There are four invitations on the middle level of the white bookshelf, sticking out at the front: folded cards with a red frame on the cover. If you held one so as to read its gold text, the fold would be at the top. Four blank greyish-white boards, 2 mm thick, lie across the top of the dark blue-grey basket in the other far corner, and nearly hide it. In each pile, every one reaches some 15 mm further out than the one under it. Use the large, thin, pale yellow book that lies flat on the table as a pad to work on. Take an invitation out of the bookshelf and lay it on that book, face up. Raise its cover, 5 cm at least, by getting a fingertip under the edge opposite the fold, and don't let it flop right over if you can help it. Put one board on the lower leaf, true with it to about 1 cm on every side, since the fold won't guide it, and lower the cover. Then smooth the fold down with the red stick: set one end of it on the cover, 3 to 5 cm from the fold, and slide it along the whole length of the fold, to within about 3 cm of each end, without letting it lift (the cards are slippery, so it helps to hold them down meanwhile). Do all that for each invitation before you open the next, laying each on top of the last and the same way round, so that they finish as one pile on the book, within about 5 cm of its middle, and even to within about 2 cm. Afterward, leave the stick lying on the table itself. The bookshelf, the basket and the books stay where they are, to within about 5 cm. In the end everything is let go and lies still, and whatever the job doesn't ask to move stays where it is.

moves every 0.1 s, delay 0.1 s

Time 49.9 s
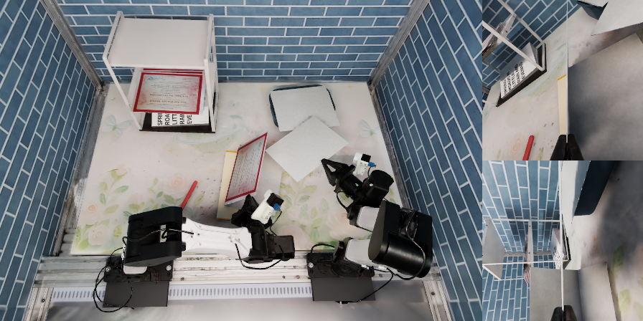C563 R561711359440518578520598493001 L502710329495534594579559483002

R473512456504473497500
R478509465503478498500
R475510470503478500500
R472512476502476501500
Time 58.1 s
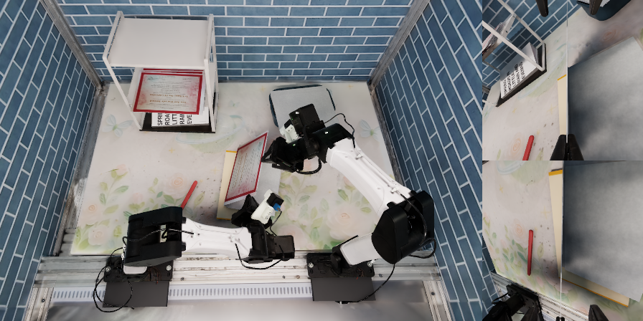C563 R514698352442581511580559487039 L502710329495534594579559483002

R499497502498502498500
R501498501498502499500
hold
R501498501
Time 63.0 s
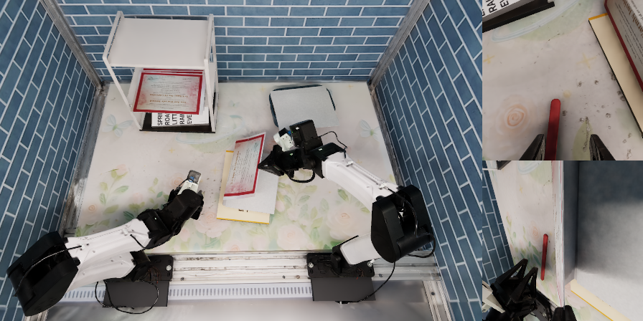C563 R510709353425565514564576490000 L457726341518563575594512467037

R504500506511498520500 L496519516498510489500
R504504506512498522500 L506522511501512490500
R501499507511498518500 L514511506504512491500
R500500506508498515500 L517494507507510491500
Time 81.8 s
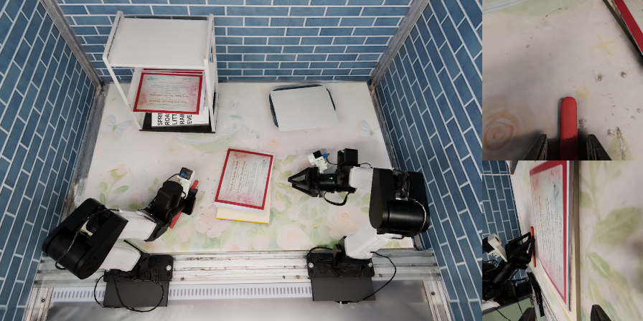C563 R538728349412544517543590492042 L453740347530565570592500460033

L500494500
L500487500501501500500
L500479500502501499500
L501476500
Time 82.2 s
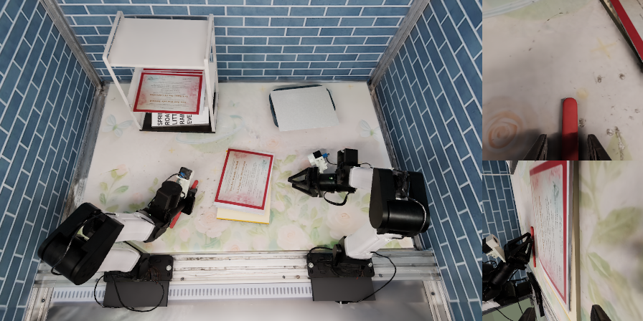C563 R538728349412544517543590492042 L453736347531563572592500460033

L497479503500496496500
L494483507499491492500
L490486510499487487505
L487483514500484484505
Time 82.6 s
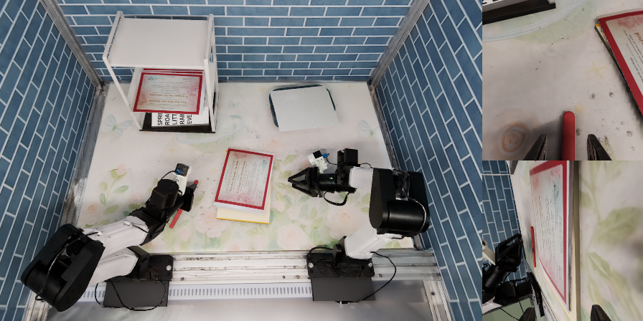C563 R538728349412544517543590492042 L453731348532559574593496463034

L487478518503482481505
L488474519505482479500
L489472520506482478500
L488470520506482477500
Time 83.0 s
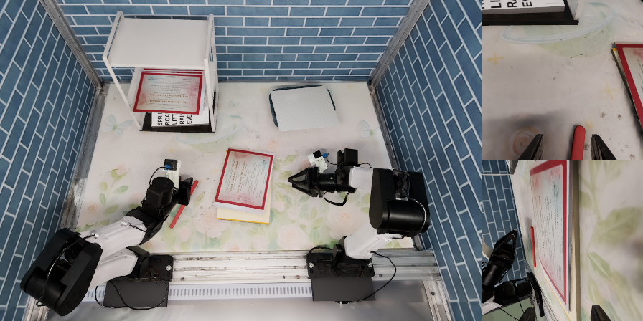C563 R538728349412544517543590492042 L450726352528553580596482479039

L487470520507483476505
L487469521508483476505
L487468521508484476505
L488469521508485476500
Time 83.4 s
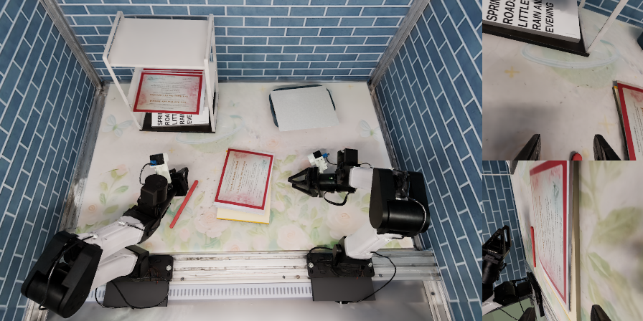C563 R538728349412544517543590492042 L445719358523542588592460495044

L487469521509485476500
L487468522510485475500
L487465523511486475505
L487463523512486475505
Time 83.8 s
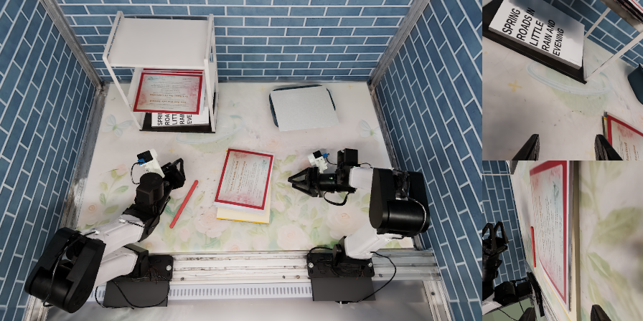C563 R538728349412544517543590492042 L442714362518532593581441505048

L487461524512487474505
L487461524513488474500
L487462524512489474500
L488464524512490474500
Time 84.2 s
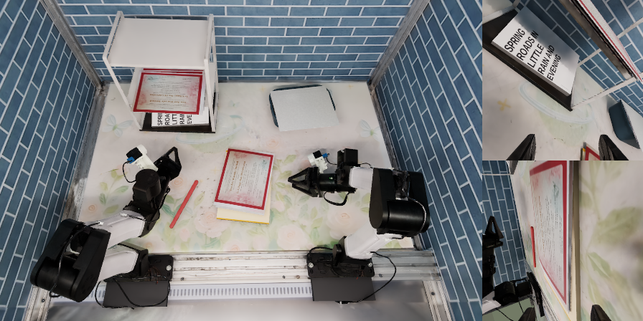C563 R538728349412544517543590492042 L438707368512521597565424508052

L490465526512491473500
L491468527511492472500
L494472528509494471500
L495473528508496471500
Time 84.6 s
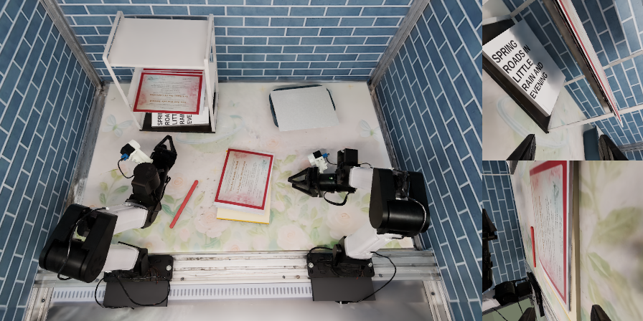C563 R538728349412544517543590492042 L436701375507511599543410507052

L497476529507497471500
L499480530506498471500
L501484531505500476500
L501487530504500481500
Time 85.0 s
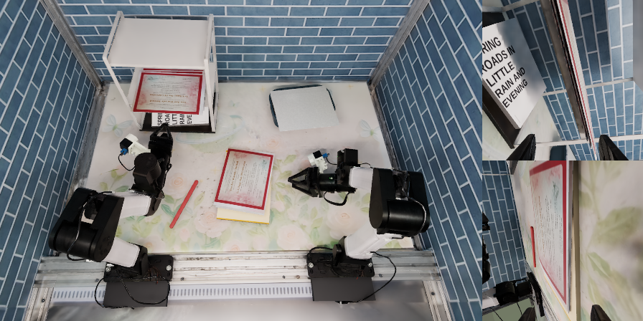C563 R538728349412544517543590492042 L435697384505506600519402505052

L500489527503501485500
L502490520503501489500
L501492517502502492495
L502493515502502494495
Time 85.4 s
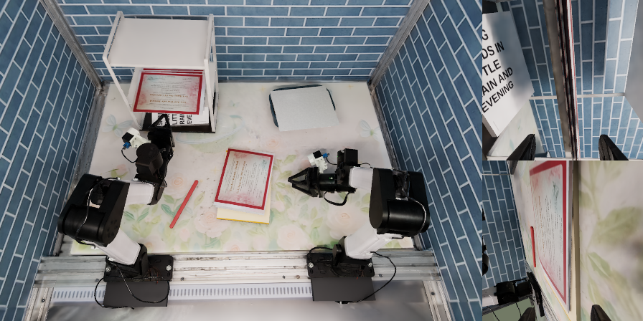C563 R538728349412544517543590492042 L435696390504504600508400503051

L501494515502502496500
L501495514501502496500
L501495514501502497500
L501494514501502497500
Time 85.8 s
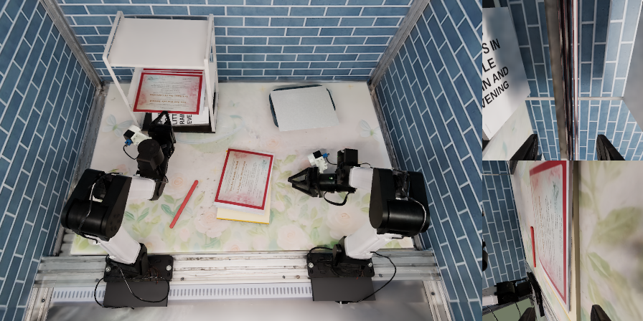C563 R538728349412544517543590492042 L435696393504503600504400503048

L501496513501502497500
L501498510
L500499507
L500497506
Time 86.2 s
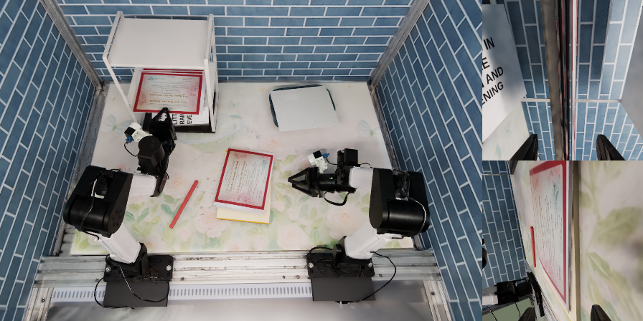C563 R538728349412544517543590492042 L436696395504503600501400503048

L500496505
L500496505
L500496505
L500497505
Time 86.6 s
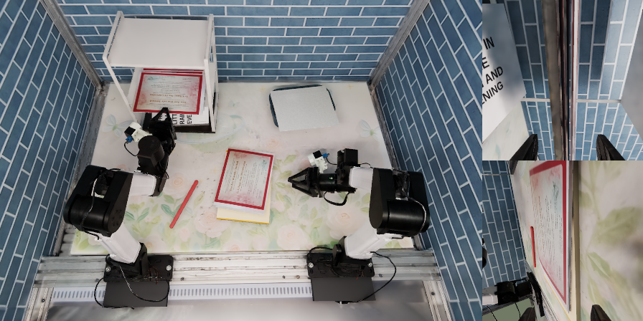C563 R538728349412544517543590492042 L435695396504502600501400502048

L501499503
hold
hold
hold
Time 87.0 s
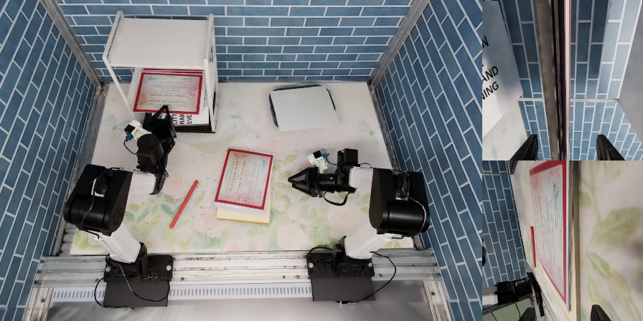C563 R538728349412544517543590492042 L436694397506501600500400501048

hold
hold
L500501500499500500460
L499501500499500500460
L500501500499500500474
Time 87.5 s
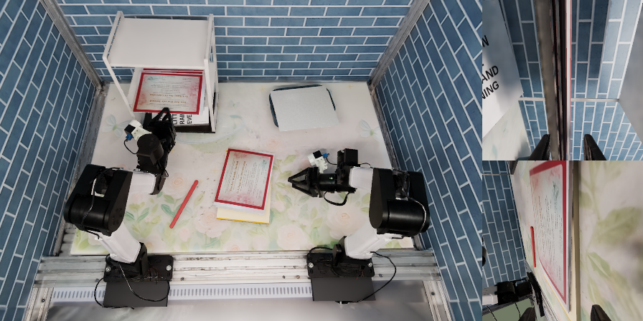C563 R538728349412544517543590492042 L436695397506502600500400502017

L500500500500500500495
hold
hold
hold
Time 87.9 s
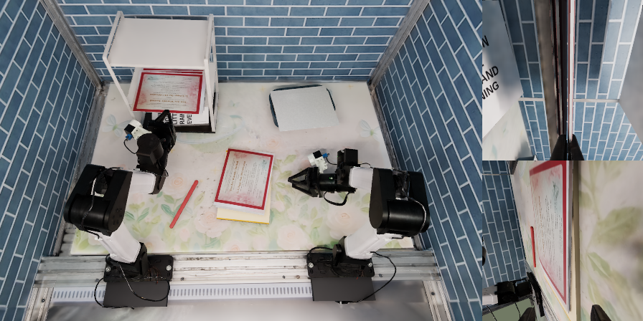C563 R538728349412544517543590492043 L436694397506502600500400502002

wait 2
L499499492
L499497485
L498494473501502501499
L498491465
L498489459502504502499
L497486456503505502499
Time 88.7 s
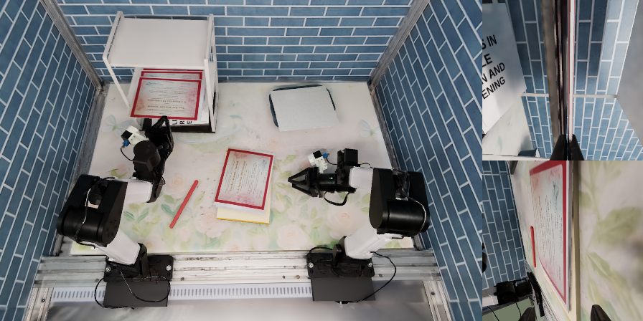C563 R538728349412544517543590492043 L434694389507502600500400502002

L498486464503505502499
L497486464503505503499
L496489462502506504499
L494493456501507504499
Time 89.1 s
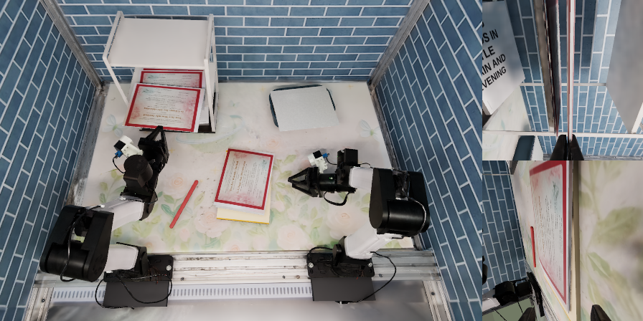C563 R538728349412544517543590492043 L433690375512500599501400500002

L497494454501509506499
L501499455499512507499
L505505456497514508499
L514512458495517509499
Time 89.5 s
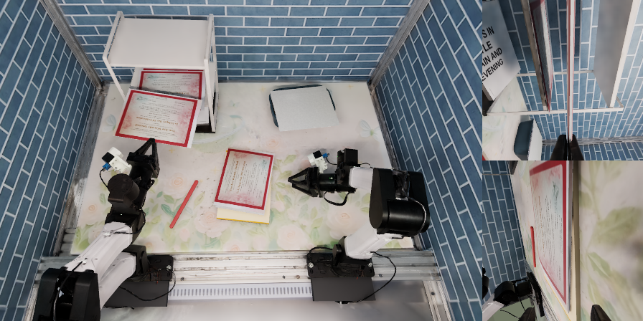C563 R538728349412544517543590492043 L431685362518496598504400495002

L523519459493520510499
L525523466492519510499
L529525469492520510499
L533527469492521510499
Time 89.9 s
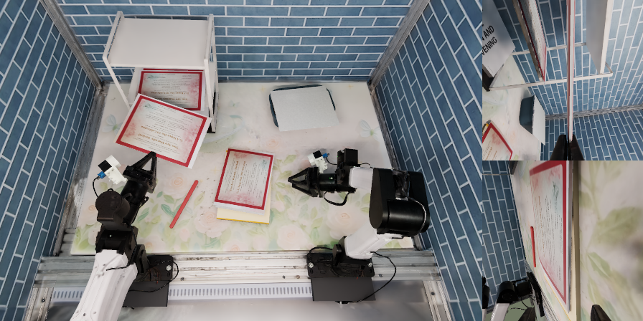C563 R538728349412544517543590492043 L435683350533496594511401492002

L527522476494518508499
L531520477496520507499
L535520478496522508499
L540517477498526507499
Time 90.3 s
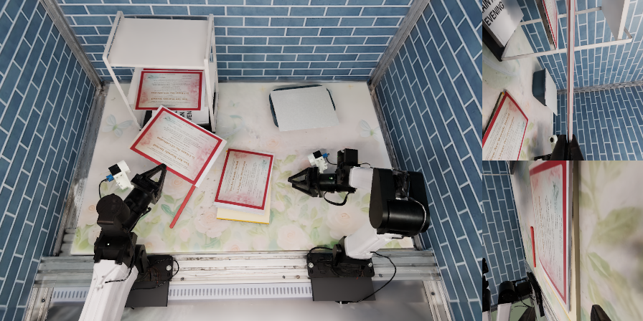C563 R538728349412544517543590492043 L444690342551507585517401498002

L541515479500527507499
L538515486500527506499
L537515490500528505499
L535511495502528503499
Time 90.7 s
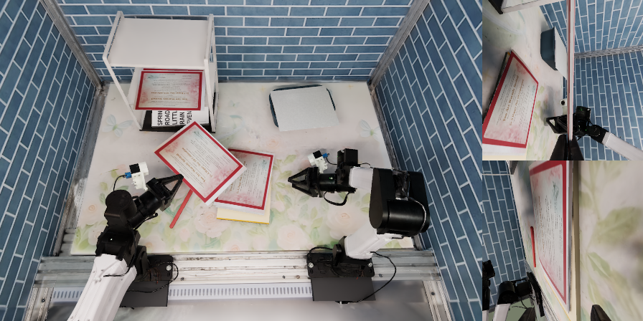C563 R538728349412544517543590492043 L454697339569516571521402502002

L534505498505529501499
L534499502508529499499
L533493507510530498499
L533489513512530496499
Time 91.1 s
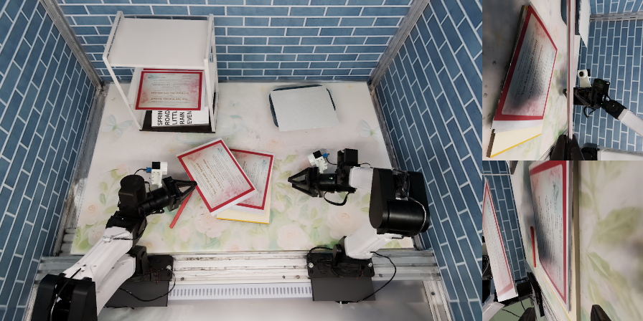C563 R538728349412544517543590492043 L464710340585528545525404513002

L532491515512530496499
L533496516511530496499
L533502516509530496499
L534508516506530496499
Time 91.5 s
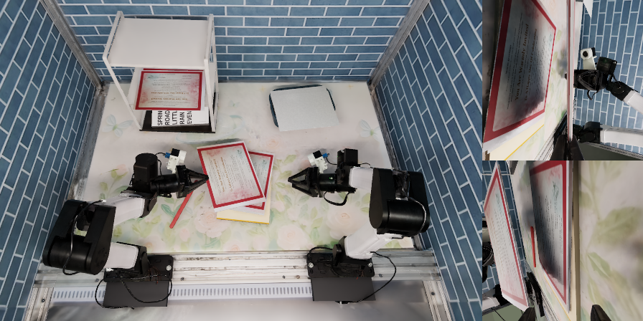C563 R538728349412544517543590492043 L471713347593527525526404507002

L532511513503528496499
L524509504501522496499
L521508499500519496499
L518508497499517496499
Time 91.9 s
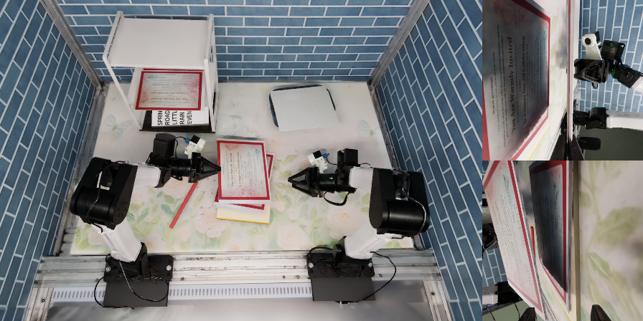C563 R538728349412544517543590492043 L480718355597525504525403500002

L519507499498516496499
L515505497498514497499
L513503494498512497499
L511502493498510496499
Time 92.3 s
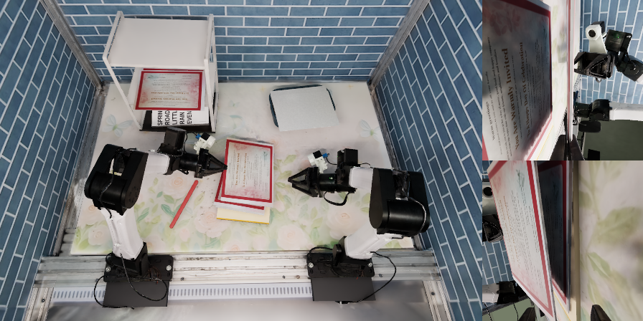C563 R538728349412544517543590492043 L485721359597524491524403497002

L510502493497509496499
L510502493497508496499
L510500495498508496499
L510499495498508496499
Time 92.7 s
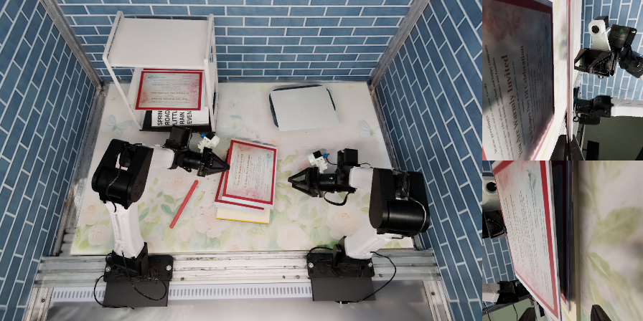C563 R538728349412544517543590492043 L487723359596523487523403497002

L509499495498508496499
L507498493498506496499
L505497490497505496499
L504496490497504496499
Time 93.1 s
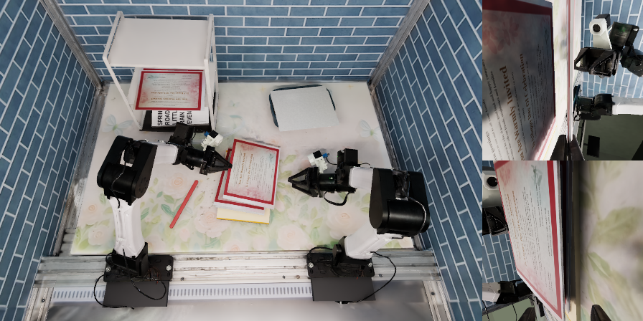C563 R538728349412544517543590492043 L488724361596523484523403496002

L504496490498504496499
L504496490498504497499
L504497490498504497499
L503497492498503497499
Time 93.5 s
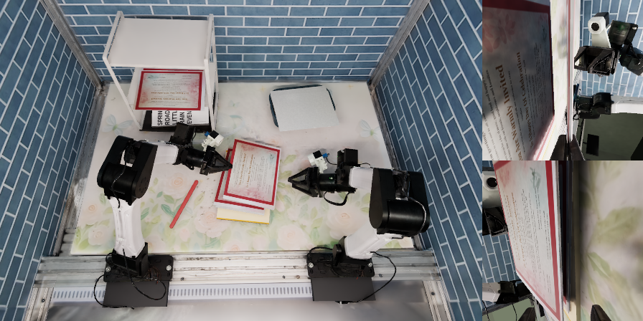C563 R538728349412544517543590492043 L489723359596522482522402497002

L501498495498502498499
L500500497
L499501498
hold
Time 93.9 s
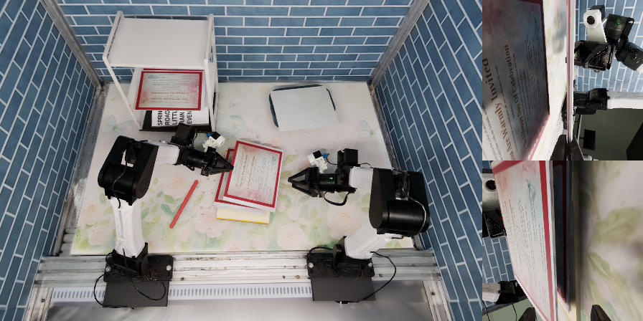C563 R538728349412544517543590492043 L489722358596519480519402498002

hold
hold
hold
hold
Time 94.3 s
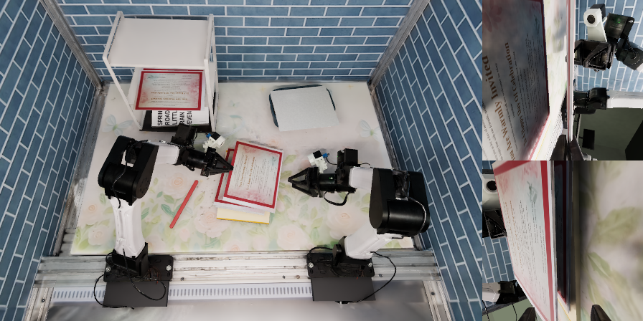C563 R538728349412544517543590492043 L489722358596519480519402498002

hold
R492503501500500501507
R484505503501501502507
R475508504500501502506
R467508506500501503500
R467505512501502502500 L500506501501500502499
